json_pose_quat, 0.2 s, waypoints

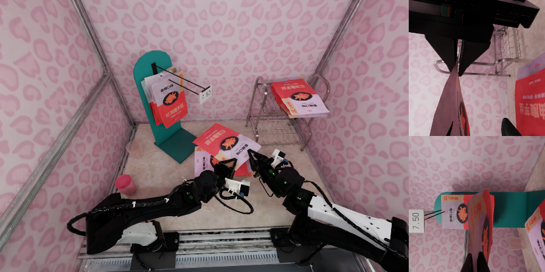R 264 -109 290, 90 44 4, 4 1 -100, 3. L 223 -37 267, 71 -70 -8, -15 -3 -99, 44. Camera -145 95 870, 66 -2 -75, -3 -100 0
{"right": {"position": [0.264, -0.109, 0.290], "rotation": [0.609, -0.589, 0.363, -0.387], "gripper": 0.003}, "left": {"position": [0.223, -0.037, 0.267], "rotation": [0.221, -0.326, 0.660, -0.640], "gripper": 0.044}}

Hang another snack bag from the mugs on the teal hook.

{"right": {"position": [0.263, -0.108, 0.292], "rotation": [0.613, -0.588, 0.360, -0.385], "gripper": 0.000}, "left": {"position": [0.233, -0.045, 0.289], "rotation": [0.234, -0.306, 0.646, -0.659]}}
